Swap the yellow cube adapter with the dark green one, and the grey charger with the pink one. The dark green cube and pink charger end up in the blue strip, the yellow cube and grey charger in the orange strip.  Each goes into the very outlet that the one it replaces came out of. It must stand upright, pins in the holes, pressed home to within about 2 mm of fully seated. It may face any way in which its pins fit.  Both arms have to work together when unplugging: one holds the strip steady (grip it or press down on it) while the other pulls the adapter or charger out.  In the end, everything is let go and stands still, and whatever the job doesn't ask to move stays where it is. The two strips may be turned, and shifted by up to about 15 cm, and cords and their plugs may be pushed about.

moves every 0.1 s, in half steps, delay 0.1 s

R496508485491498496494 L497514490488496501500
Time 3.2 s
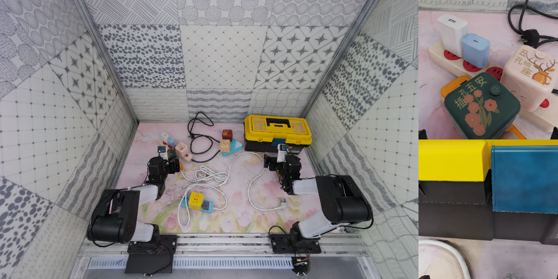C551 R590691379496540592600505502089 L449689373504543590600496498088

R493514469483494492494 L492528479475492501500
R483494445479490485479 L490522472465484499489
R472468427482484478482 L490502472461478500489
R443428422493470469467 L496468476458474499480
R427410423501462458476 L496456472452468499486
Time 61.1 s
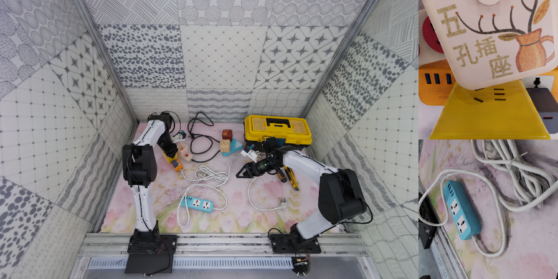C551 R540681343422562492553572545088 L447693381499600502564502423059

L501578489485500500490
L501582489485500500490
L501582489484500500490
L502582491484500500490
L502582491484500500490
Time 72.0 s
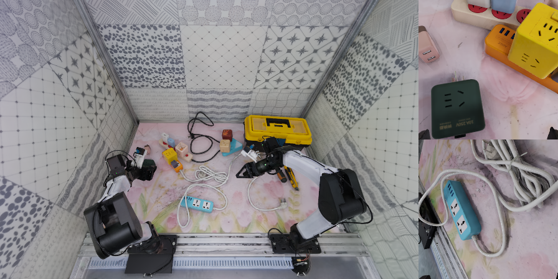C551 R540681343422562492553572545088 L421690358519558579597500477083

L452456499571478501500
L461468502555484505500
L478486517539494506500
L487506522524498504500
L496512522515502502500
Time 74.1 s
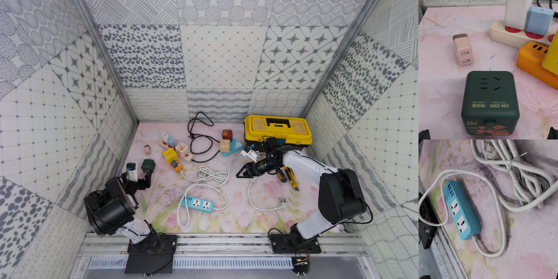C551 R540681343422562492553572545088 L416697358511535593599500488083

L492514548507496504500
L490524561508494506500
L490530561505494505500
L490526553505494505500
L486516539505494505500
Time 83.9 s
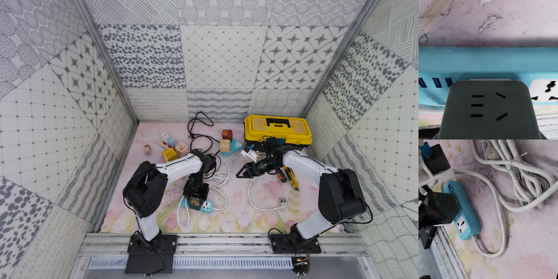C551 R540681343422562492553572545088 L487698316493593465598499478057

L500524500
L500524500
L500524500
L500524500
L500524500
L501522502
L500524500
L500522500
L500510500499500502514
L500498500499500502508
L500496500499500502517
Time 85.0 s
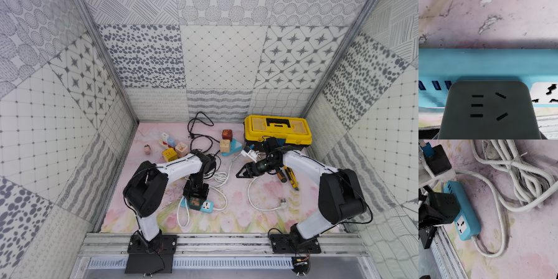C551 R540681343422562492553572545088 L487698316493593465598499478067

L500490500500500500507
L501484502500500500515
L500480500500500500510
L496468501505500503505
L492456502510500506500
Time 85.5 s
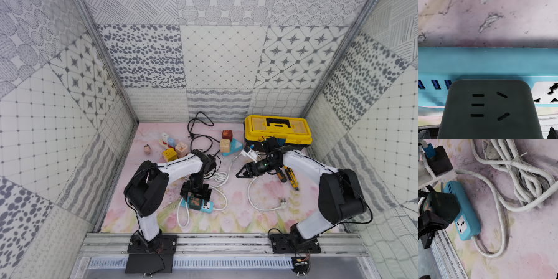C551 R540681343422562492553572545088 L486698316492593464598500478083

L490432525531504498500
L490408546551506490500
L459418586572502484491
L426440616582498482491
L396472636585494485486
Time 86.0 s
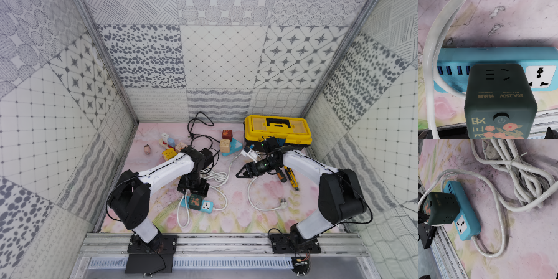C551 R540681343422562492553572545088 L479686326502600495598497480073

L385488646586492489491
L391486652591496492488
L393474660597496492492
L390460667602496495491
L387450670605496498495
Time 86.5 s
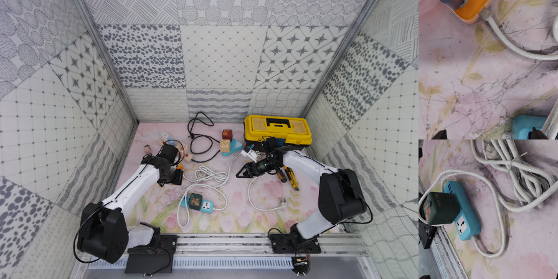C551 R540681343422562492553572545088 L454689344505594534600498491057

L387442668606496502500
L385432664609496503500
L387424655606496508500
L389422647604496509500
L396422634597496513500
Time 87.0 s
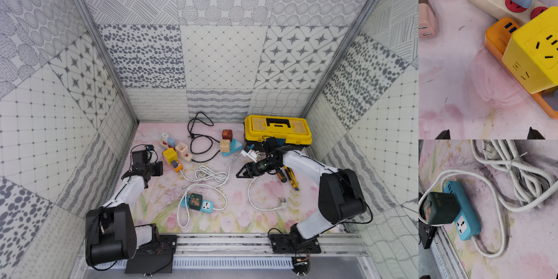C551 R540681343422562492553572545088 L429692365499569572600499503054

L401422623593494514500
L410434612581494515500
L415450600573494515500
L444470582553496512500
L466482572540498510500
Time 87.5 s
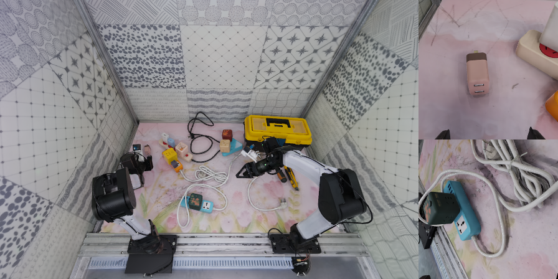C551 R540681343422562492553572545088 L411702380491548587599499511054

L484468562534502509500
L488466555529502507500
L493458543526502505500
L495454535524500506500
L496448530522500506500
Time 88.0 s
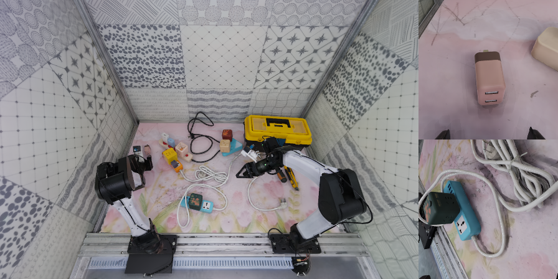C551 R540681343422562492553572545088 L410705384491545589599499510054

L495448528522500506500
L495450528520500505500
L495450528521500507500
L497454526518500505500
L499464519516500504500
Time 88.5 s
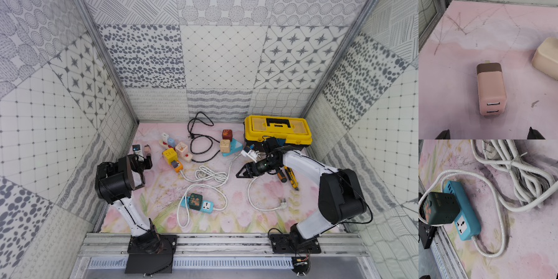C551 R540681343422562492553572545088 L409701386491540591599500510054

L499478511509500504500
L499486504507500502500
L499494502
hold
hold
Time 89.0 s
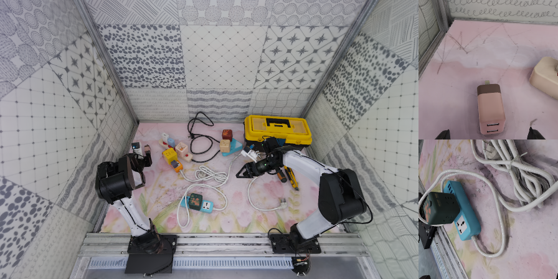C551 R540681343422562492553572545088 L409698388490535593599501510054

L499504498
L499504498
L499504498
L499504498
L501504498
L499504498
L499504498
L501504498
L501504498
L501504498
L499504498
L499504498
L494510510500490500500
L487514522500480500500
L491528542502478499500
L496532559504480501500
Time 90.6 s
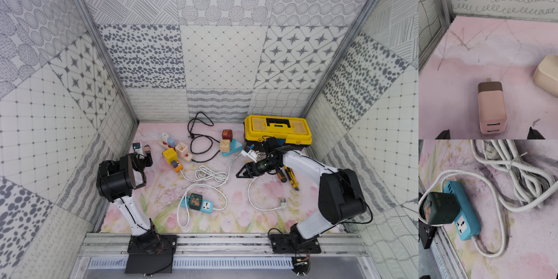C551 R540681343422562492553572545088 L410702390486537592599501515054

L491534558505486503500
L489530551505490503500
L485520535505492503500
L487512528504494501500
L493502519506496500500
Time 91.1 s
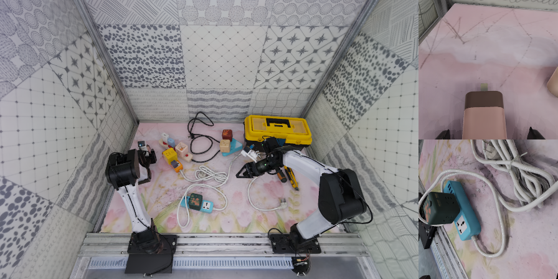C551 R540681343422562492553572545088 L409710399483538591598501518054

L495496512506498500500
L498494507
L498492507
L497494505
L495494505
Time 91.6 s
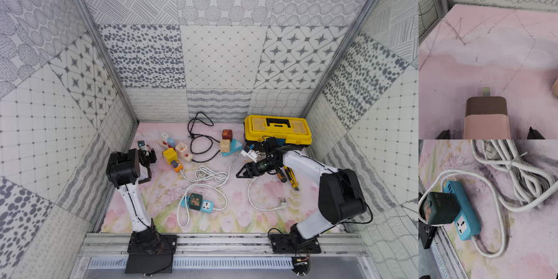C551 R540681343422562492553572545088 L409710400483537591598501518054

L497496505502498501460
L499496504502498501460
L499498502501498502466
L501498502500500500475
L501498502500500500475
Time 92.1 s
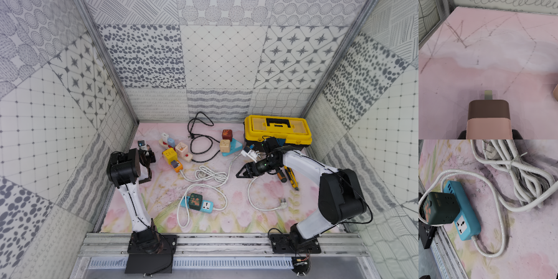C551 R540681343422562492553572545088 L408710400482536591598501519027

L501498502500500500475
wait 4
L504500493493500498490
L506500486489502497490
L521480469479508493490
L533462454471516491490
L562438423461532492490
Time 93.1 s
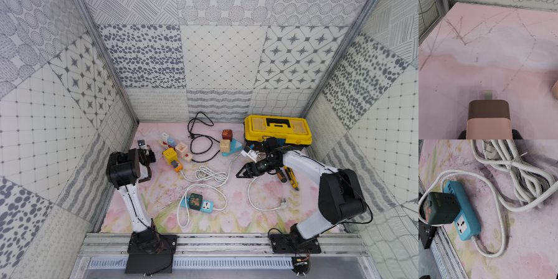C551 R540681343422562492553572545088 L410708398483542589598500518027

L585426402454546490490
L600440381446556492490
L608464371440562494490
L610484364433564498490
L610482364434566500490
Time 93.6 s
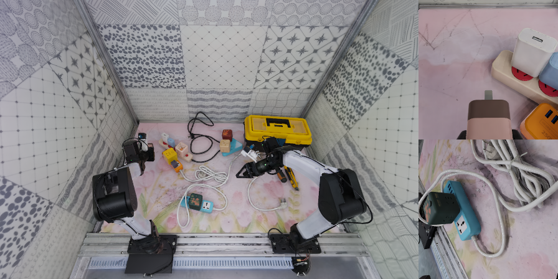C551 R540681343422562492553572545088 L424688383507560579600500491027

L611464362435568505490
L609452354436570507490
L610442349436572516490
L606436344435572522490
L606444344438574532490
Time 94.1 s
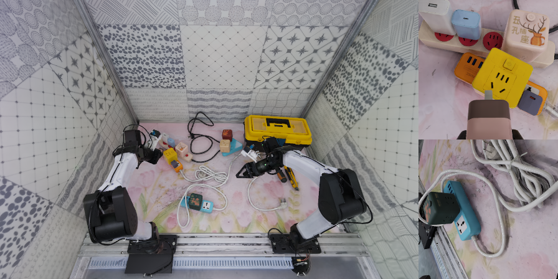C551 R540681343422562492553572545088 L444673367527582550588501452027

L599452346442572539490
L595480347446572546490
L590504351448570552490
L586532354452568559490
L580546360457566564490
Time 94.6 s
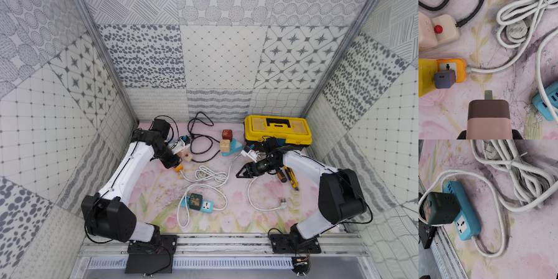C551 R540681343422562492553572545088 L470666346519597517552504415027

L575546365467564567490
L571540373475562569490
L578536383486562568490
L582534390493562566490
L572550408499554556490
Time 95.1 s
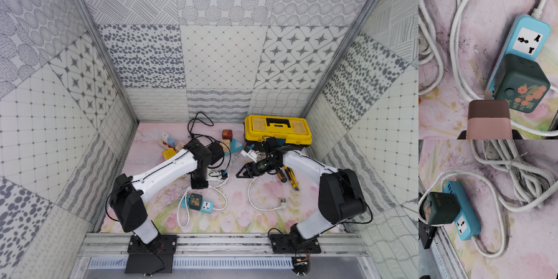C551 R540681343422562492553572545088 L496676323487599504499504400027

L558562424503546547490
L509570456501526535490
L477570485500510523490
L451552501498500517490
L440538500497498519490
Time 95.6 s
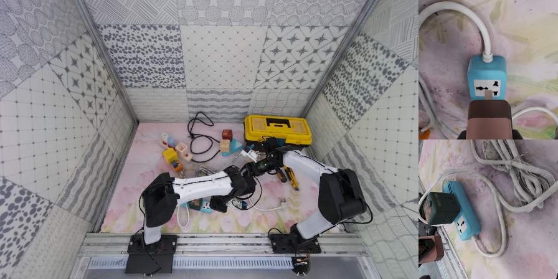C551 R540681343422562492553572545088 L506690313472595509477503403027

L452516499496498516490
L460504497495500514490
L464498496495500512490
L461496494495500514490
L459496493494500514490
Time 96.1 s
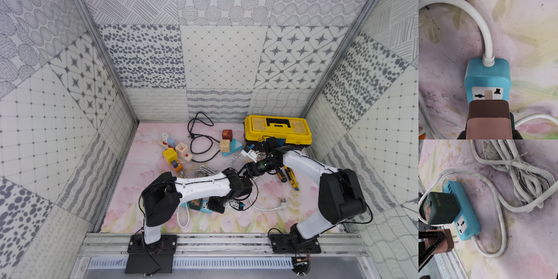C551 R540681343422562492553572545088 L505693314472595510478504403027

L459494493494500516490
L461492492495500514490
L469490492497502511490
L477492492496502507490
L488490495
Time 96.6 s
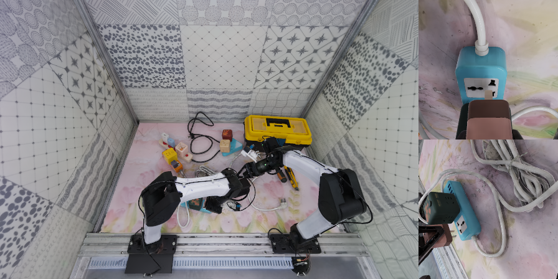C551 R540681343422562492553572545088 L500693313466594508478500403027

L496492499
hold
hold
L504500501
L504500501
